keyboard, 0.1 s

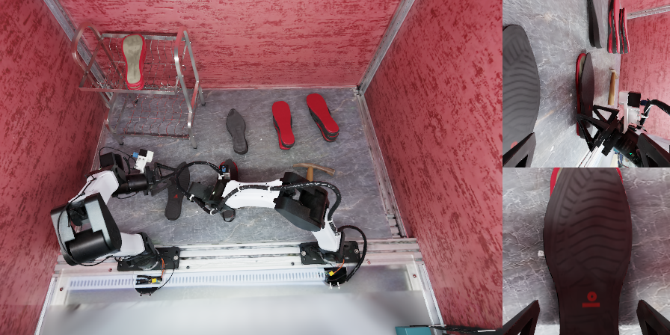R -84 925 352, 1 90 44, 100 -1 0, 94. L -272 841 391, 82 44 37, 45 -89 4, 94. Camera 955, 1 89 46, 100 -1 0

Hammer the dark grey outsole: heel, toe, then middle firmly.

R> d1 r10 s1
